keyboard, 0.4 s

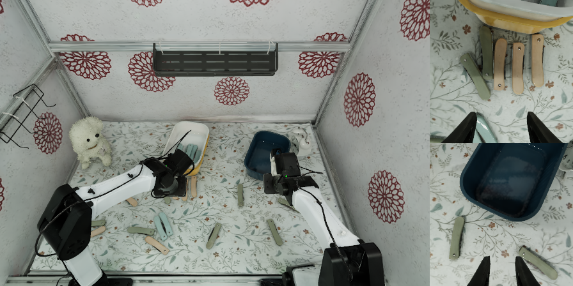R 209 763 455, -3 83 56, 100 0 6, 31. L -156 797 442, -2 94 33, 100 2 0, 56. Camera 893, 0 77 64, 100 0 0

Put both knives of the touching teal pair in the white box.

L> a23 f37 s91 i4 q17 j4
